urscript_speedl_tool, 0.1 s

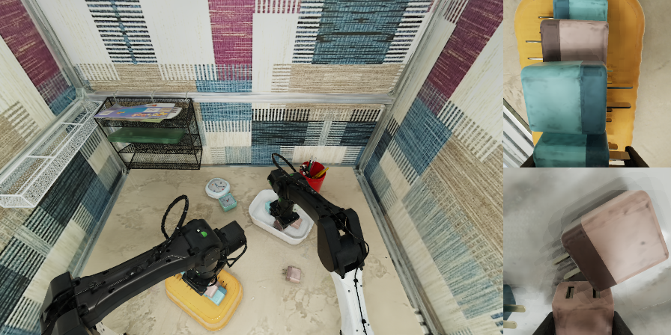R 124 804 466, 0 100 1, 51 1 -86, 41. L -123 696 229, -13 99 7, 55 2 83, 60. Camera 840, 1 73 69, 100 -1 0

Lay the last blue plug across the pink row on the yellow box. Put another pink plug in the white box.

speedl(in_tool([-0.004, 0.006, 0.003, 0.00, 0.00, 0.00]), a=5) # right
rq_move(255) # right
speedl(in_tool([0.000, 0.000, 0.000, 0.00, 0.00, 0.00]), a=5) # left
rq_move(201) # left
